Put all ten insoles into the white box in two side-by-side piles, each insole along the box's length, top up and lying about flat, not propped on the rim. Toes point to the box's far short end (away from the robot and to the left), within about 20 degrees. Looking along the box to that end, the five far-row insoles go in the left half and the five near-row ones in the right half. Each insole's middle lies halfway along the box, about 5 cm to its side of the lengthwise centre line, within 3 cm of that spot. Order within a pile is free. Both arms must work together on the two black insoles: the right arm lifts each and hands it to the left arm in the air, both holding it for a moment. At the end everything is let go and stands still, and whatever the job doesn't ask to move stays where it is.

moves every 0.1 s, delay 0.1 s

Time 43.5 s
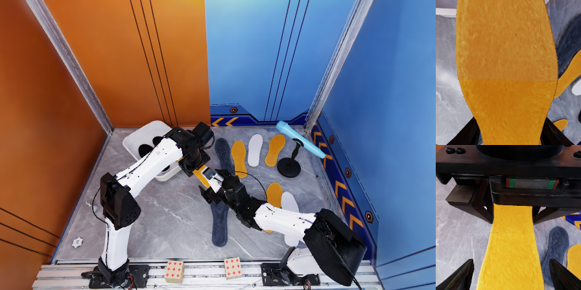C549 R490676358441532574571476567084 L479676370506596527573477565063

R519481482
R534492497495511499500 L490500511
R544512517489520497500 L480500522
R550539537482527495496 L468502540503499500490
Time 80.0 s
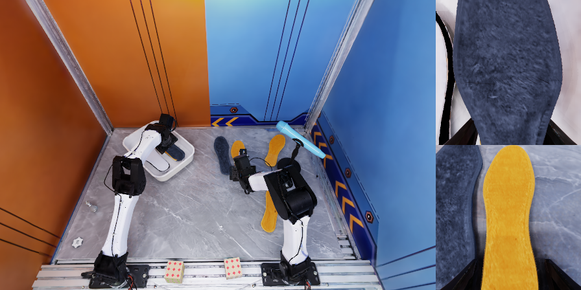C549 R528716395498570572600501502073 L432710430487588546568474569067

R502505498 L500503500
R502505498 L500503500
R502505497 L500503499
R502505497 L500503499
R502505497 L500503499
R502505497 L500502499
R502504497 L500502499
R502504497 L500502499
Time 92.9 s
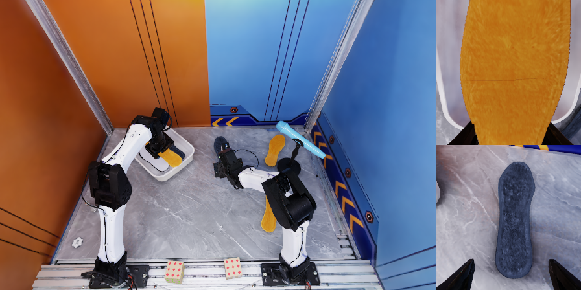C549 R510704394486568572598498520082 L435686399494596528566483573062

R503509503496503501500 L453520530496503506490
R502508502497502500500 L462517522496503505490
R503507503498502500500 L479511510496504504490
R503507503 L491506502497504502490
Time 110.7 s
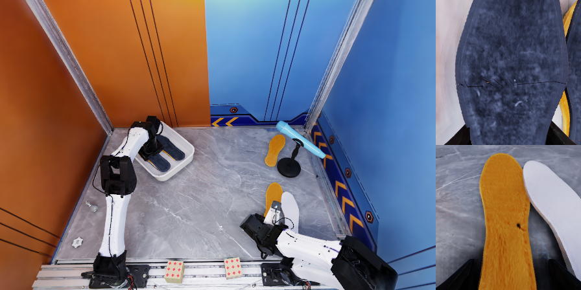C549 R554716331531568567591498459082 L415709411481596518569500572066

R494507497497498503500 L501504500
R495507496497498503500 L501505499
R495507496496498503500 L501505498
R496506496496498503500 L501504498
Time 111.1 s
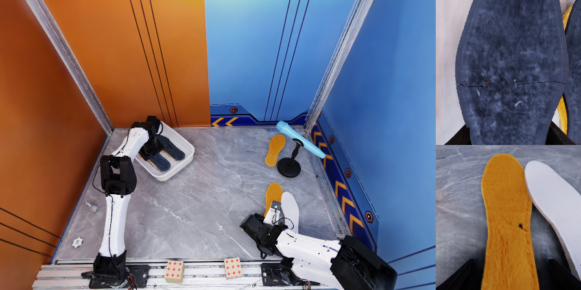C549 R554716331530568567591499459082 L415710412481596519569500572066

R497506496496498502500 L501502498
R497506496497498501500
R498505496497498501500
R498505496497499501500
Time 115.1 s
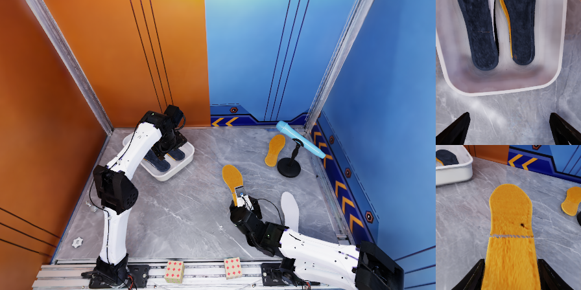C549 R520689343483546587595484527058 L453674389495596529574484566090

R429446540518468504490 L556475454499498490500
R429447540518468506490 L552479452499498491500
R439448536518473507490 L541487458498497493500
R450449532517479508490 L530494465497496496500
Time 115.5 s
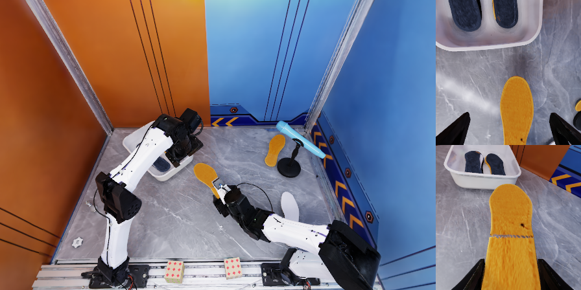C549 R498688352451547574575480563058 L474665374505595532574475562090

R469450525516488509490 L514502478495496498500
R483453521515496509490 L503506488495496500500
R493457519514502509490 L498506495496496500500
R498460520513506508490 L498506496496497500500
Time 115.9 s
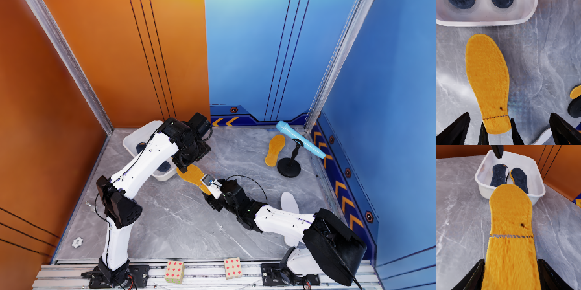C549 R490685353439543566565479573058 L478664370506595531573474564090

R500461521512508508490 L498506496496498500500
R501462522511509508490 L498506496496498500500
R501465520511508507490 L498505497497499500500
R503473516509507506490 L499505497
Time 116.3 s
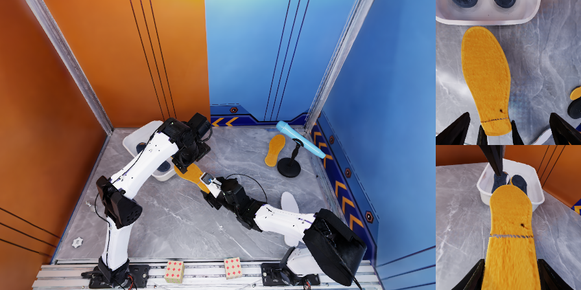C549 R489680355438537569566478571058 L478664369506595530572475565090

R504484510505506503490 L500504498
R504493505503504501490
R502496503
R501498500
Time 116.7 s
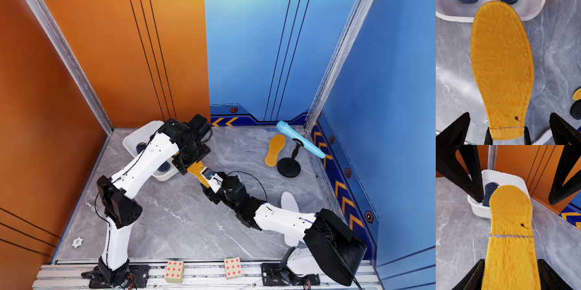C549 R490676358441532574570476567058 L478665368506596528572476566090

hold
hold
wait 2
L503512501
L507524501500502500500
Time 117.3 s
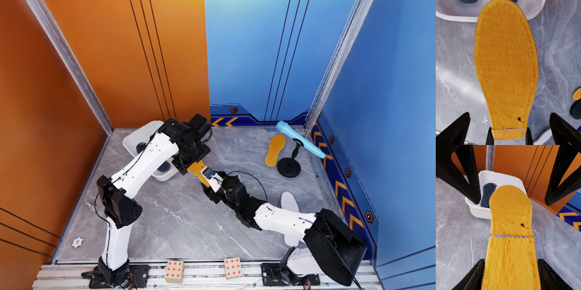C549 R490676358441531574571476566058 L478666368505596528572477566090

L509530503
L513526508503502498500
R500502499 L513511509505502496500
R500502499 L512499508506502496500
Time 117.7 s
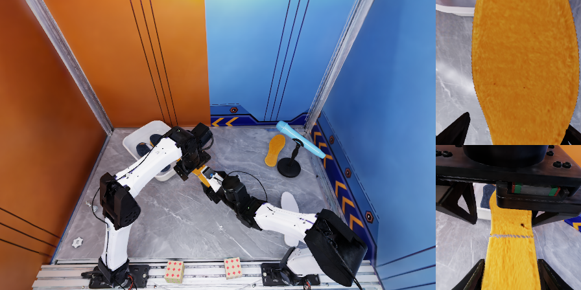C549 R490675358441531575571476566058 L477678368502597524572482567090

L510493505505502496500
R500502499 L508492503504502497500
L506493501503501498500
L505494501503501498500
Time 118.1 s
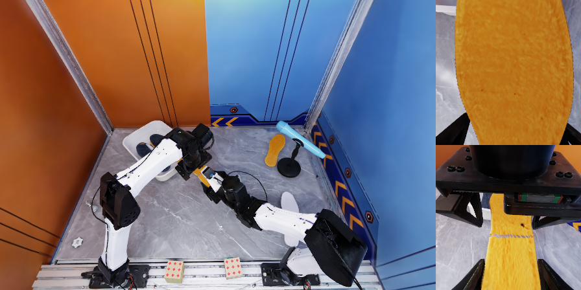C549 R490675358441531575571476566058 L478677369504596526572479566090

R500502500 L504495500503501498500
L503496500
R500502500 L502499500
hold
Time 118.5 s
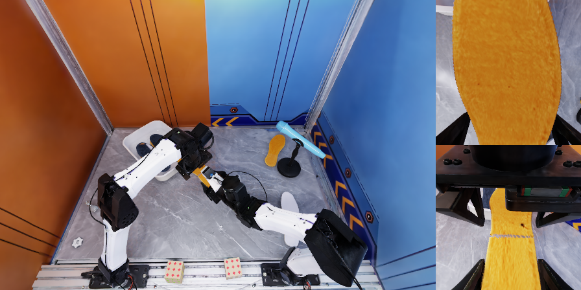C549 R490675358441531575571476566058 L479675369507596529572476565090

L500502500
L500502500
L500503500
L500502500
L499502500
L499502500
L499502500
L499502500
L499502500499500501460
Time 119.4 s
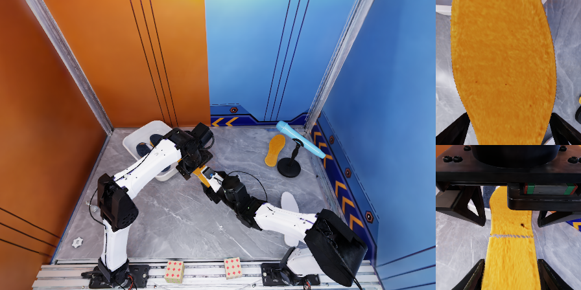C549 R490675358441531574571476566058 L480675369507595529572475565090

L499502500499500501460
L499502500499500501467
L501502501499500501481
L500502501500500501481
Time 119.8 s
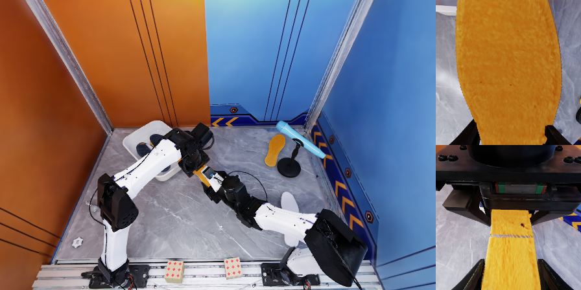C549 R491675358442531575571476566058 L479675369507596529572475565060

L500501501500500500481
R500501499499500500528
R500501500499500500528
R500501500499500500522
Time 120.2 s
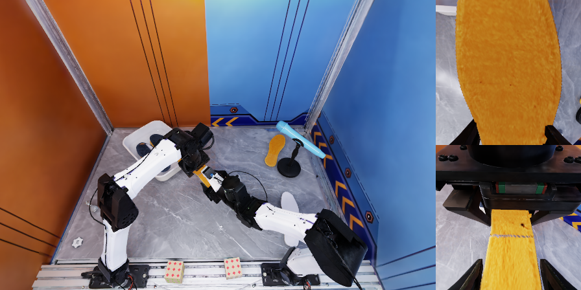C549 R491676358441532575571476566084 L479675369507596529572475565060

hold
hold
hold
R509491490
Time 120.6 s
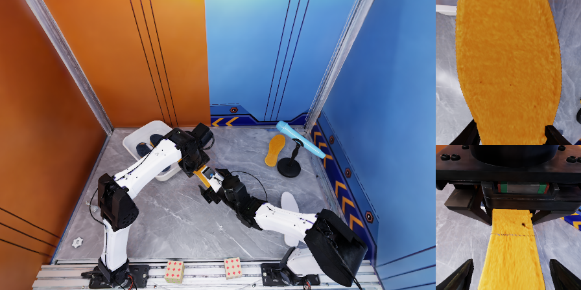C549 R491676358441532574571476566085 L480676369506596529572476565060

R518483480499502501500
R536490490496512500500 L489500514
R548507502492521500500 L477501527
R556535518486528497500 L462504548503499501490
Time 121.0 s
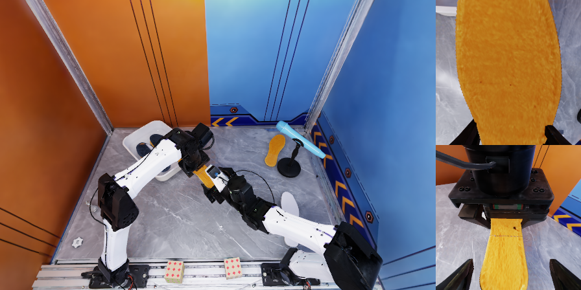C549 R496667355444528578575478562085 L478676371506596528573476565060

R562550527482533495500 L451505562507497501490
R563548529482534497495 L449507570511497502490
R562544529483534499495 L452508573514497502490
R561537529485534502494 L454508576516497503490
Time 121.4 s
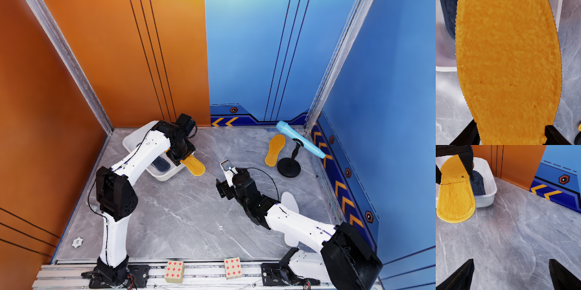C549 R512679364468543584589483543082 L462680388502595532569476568060

R558530530488534504500 L453507579517496504490
R557527531489534505500 L452506580518495504490
R556527530489534506500 L451505580518495505490
R558528530489534507500 L459502567516496504490
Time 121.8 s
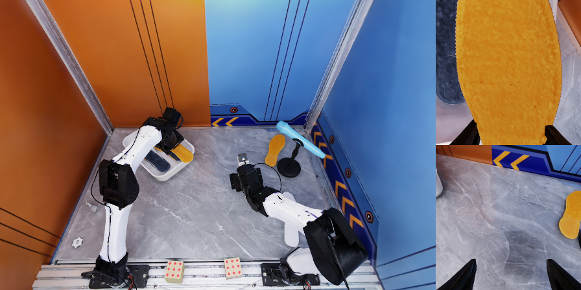C549 R531690376498557582599490509078 L444687413496590544565469569060

R559530529490533507500 L467499555514497504490
R560533529490533507500 L482495534510498503490
R560534528491532508500 L492491520508500502490
R551530523493527507500 L497489511506500501490
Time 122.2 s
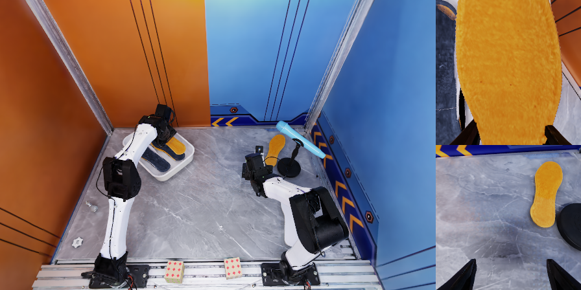C549 R549700388519566573597497477078 L436690424492586550564466569060

R542525517494522506500 L498490508505500500490
R524515507496514503500 L498490507505499500490
R512508501498508501500 L498490507505499500490
R505505496498504500500 L498491506504499500490
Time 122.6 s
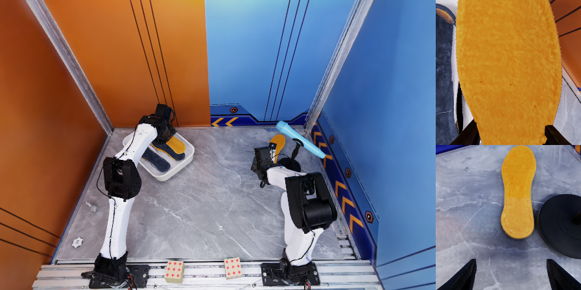C549 R559705394527570566592501461078 L436689426492585552565465568060

R504505496498503499500 L498493504503500500490
R504504496499503499500 L498494502
R504504497 L498494502
R504504497 L498495500
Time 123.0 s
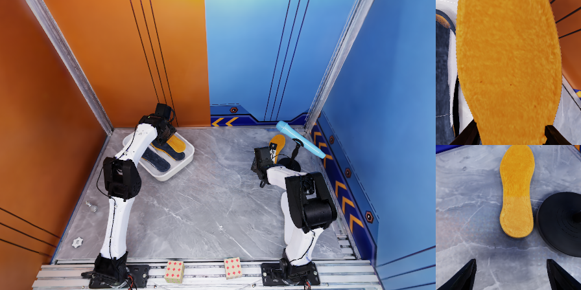C549 R559705393527571565592501460078 L436689427492584554565464567060

R503504497 L498496499
R502504497 L499496499
R501504497 L500496499
R501503498 L500496499
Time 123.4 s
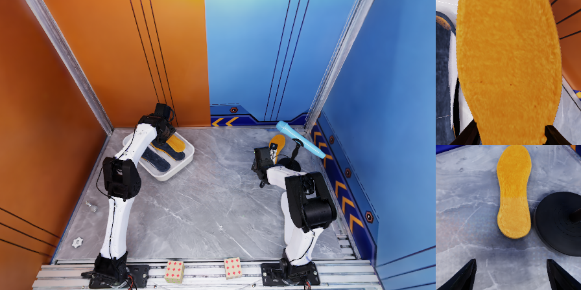C549 R560705393529570565591501458078 L436689427492584554565464567060

R500503498 L500496499
R500503498 L501496499
R500502498 L500497499
R500502498 L500497499
R499502498 L501497499
R499501499
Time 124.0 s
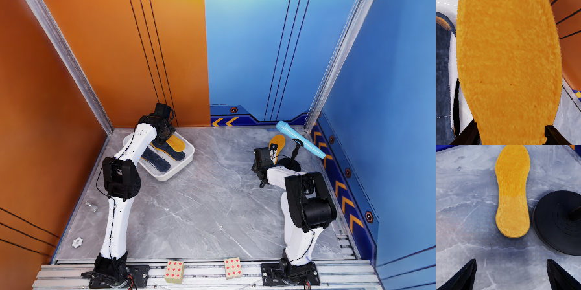C549 R560706393530571564591500458078 L436688427492584554565463567059

hold
hold
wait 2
R502508508 L500507500498500500490
R505517516500499500500 L499513500497500501490
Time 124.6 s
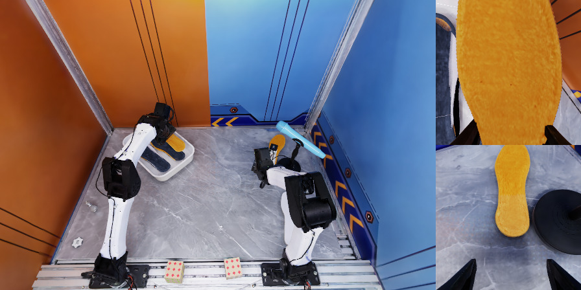C549 R560706392530571564591500458078 L436687427492583554565463567059

R506524519 L499519501496500501490
R505521522 L498524501495500501490
R503508521505498502500 L498530502494500502490
R500504517505498502500 L497536502492500502490
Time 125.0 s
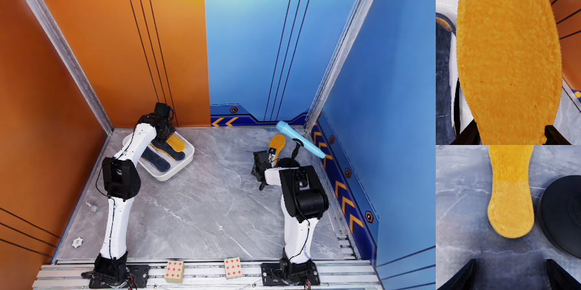C549 R561716394531572562591497458078 L436688427492584554565463567059

R502504516503497501500 L497542503491500502490
R504504518 L496547501490500503490
R507504520 L496548499490500503490
R509504520 L496545499491500503490
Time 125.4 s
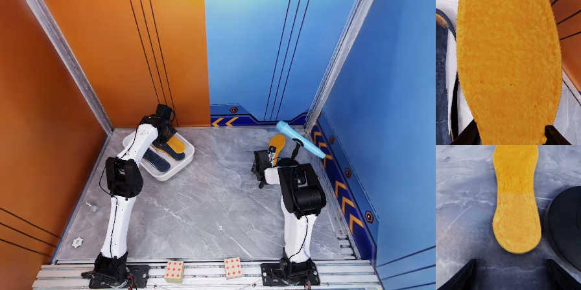C549 R562716400530569565591500458078 L435694427491586550565467568059

R509504519498498501500 L496541500492499502490
R508505518497498501500 L496539501493499502490
R508505517497498500500 L496537501494499502490
R508505516497497500500 L496536500494499502490
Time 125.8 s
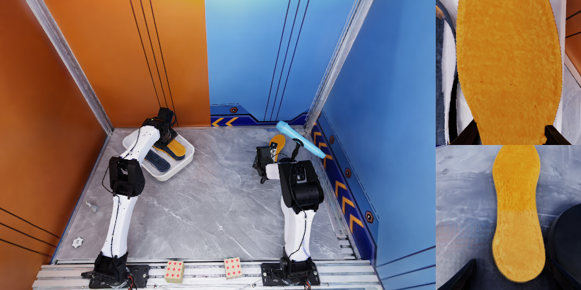C549 R564716406530569566591501458078 L435699428490587547565470569059

R508505516497497500500 L497536500495500501490
R509506516497498501500 L497537500495500501490
R506506511497498501500 L497536499495500501490
R504506505496498501500 L497533499495500501490
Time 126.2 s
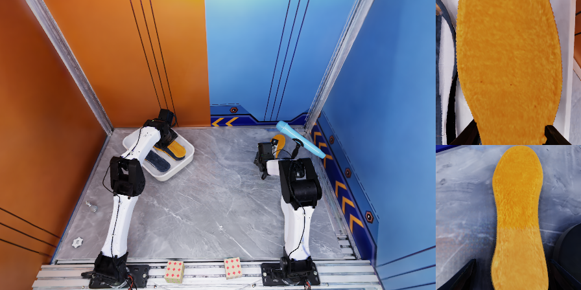C549 R566716411530569566591501458078 L435702428490588547565471570059

R503506501496498500500 L498530499495500501490
R502506500497498500500 L498529499496500501490
R502506500497498500500 L498529499495500501490
R503506500497498500500 L497529499495500501490
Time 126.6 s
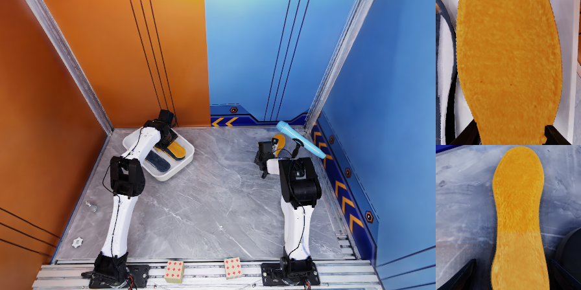C549 R566716411530569566591501458078 L435703428490588547565471570059

R502506500497498500500 L498525499496500501490
R502506499497499500500 L498516499
R502505498 L500505500
R502506497 L500503500
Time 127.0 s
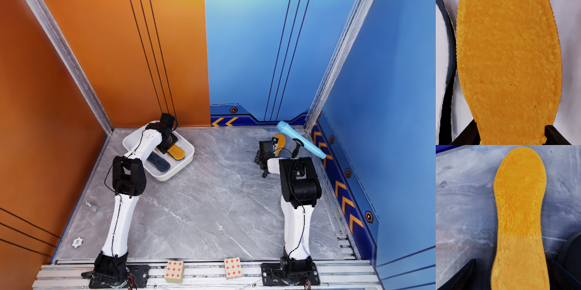C549 R566716412528570566591501460078 L434708427489589544566474571059

R501505496 L500503500
R501505496 L500503500
R501505496 L500503499
R501505496 L500503499
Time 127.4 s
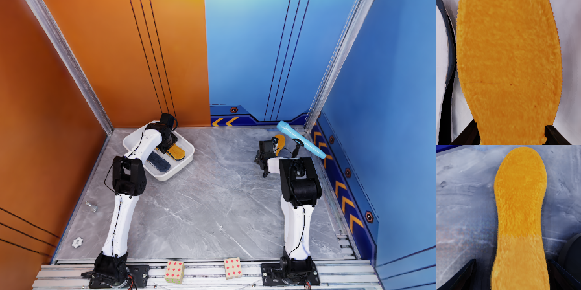C549 R566716412528570566592501460078 L434708428489589544566473570059

R501505496 L500503498
R501505496 L500502498
R501505496 L500502498
R501505496 L500502498
R501504497 L501502498
R501504497 L500502498
R501504497 L500502498
R501504498 L500502498
R501504498 L500502498
R501504498 L501502498
R501504498 L501502498
R501504498 L500502498
R501504498 L500502498
R501504498 L500502498
R501504498 L500502498
R501504498499500500461 L500502498499500500514
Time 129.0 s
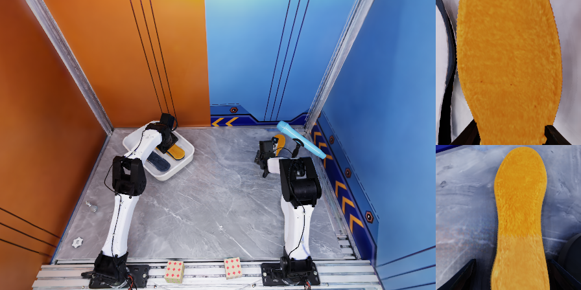C549 R566716412528570566592501460078 L434708428488589545566473570059

R501504498499500500461 L500502498499500500510
R501504497499500500480 L500502498499500500508
R501504497499500500481
R501503497499500500481 L500498500
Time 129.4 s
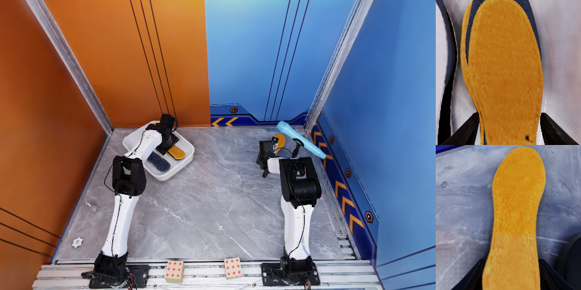C549 R566716412528569566592501460058 L434709428489589544566474570069

R501503497499500500481 L500498500
R494488494501500499490 L502486494
R487472492504500498490 L503475488
R474453484507496496490 L507459478
R462435479510493494490 L512442472500500499500
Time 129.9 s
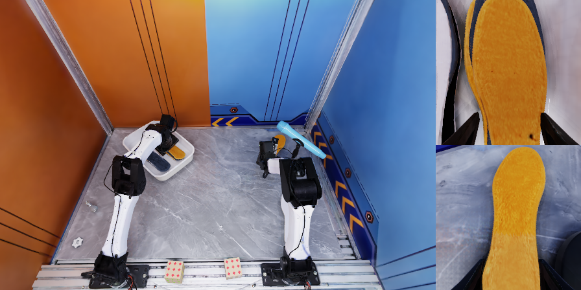C549 R566716409530570565591498459058 L433711424488591540566477572069

R444422475515483493490 L521424467502501497505
R434409480522476494490 L530417463504502496505
R431403481527472495490 L539421455503503495508
R429401484530470497490 L542429451502503494505
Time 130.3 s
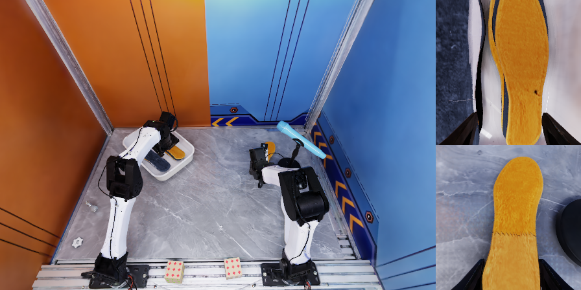C549 R552708394523571567597490477058 L438698414489593536567480571074

R426406483531468499490 L542437449500503493507
R423410481530466501490 L541443447499503493505
R420418477529465504490 L540443446498503492512
R418422475529464506490 L539442444498503492510
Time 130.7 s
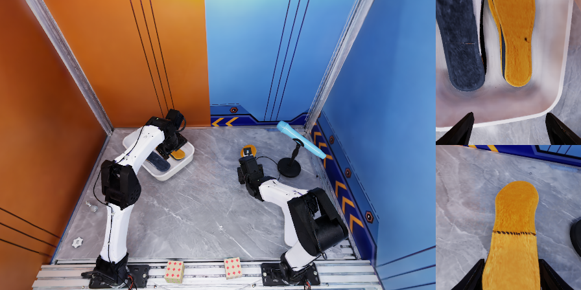C549 R533695381503562579598484509058 L451685399496595532570480568083

R417430471528464508490 L540443443499502492506
R416435469527463509490 L541443443500501493500
R416437467526463511490 L542447445502500493500
R416437466526464513490 L542451447503499493500
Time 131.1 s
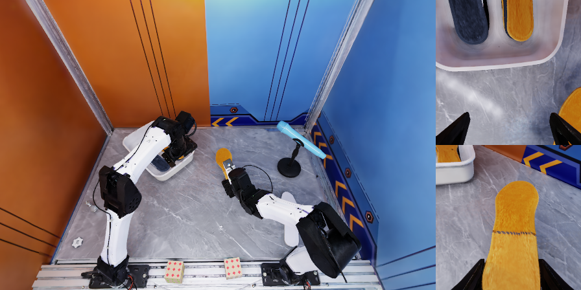C549 R512692368475556579588478543058 L464677382500597525573483566090

R426436472524469516490 L533459457504498494500
R437435478523474517490 L525465466505497495500
R456435491520483518490 L513469481506496495500
R469438498517490518490 L504471491507496495500
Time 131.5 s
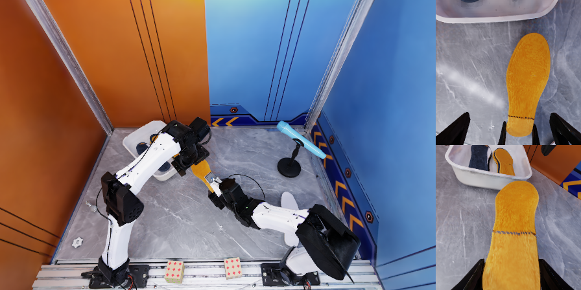C549 R495690357451550572571474566058 L477672368503598522574483565090

R477442502515494517490 L499472497507496496500
R479444502514495517490 L498473498507497496500
R480444502514496517490 L499473499507498496500
R481445502514496516490 L499473499507498496500
